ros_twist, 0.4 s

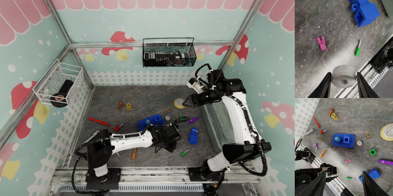R 300 -184 323, 26 55 -79, 50 -78 -38, 63. L 144 -101 104, 12 -47 -88, -62 -73 30, 43. Camera -115 47 883, 63 -1 -78, -1 -100 0

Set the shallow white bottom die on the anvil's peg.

right_twist: {linear: {x: -0.040, y: 0.020, z: 0.037}, angular: {x: 0.19, y: 0.30, z: -0.42}}
right_gripper: {position: 0.064}
left_twist: {linear: {x: 0.042, y: 0.008, z: 0.102}, angular: {x: -0.62, y: -0.17, z: 0.03}}
left_gripper: {position: 0.031}
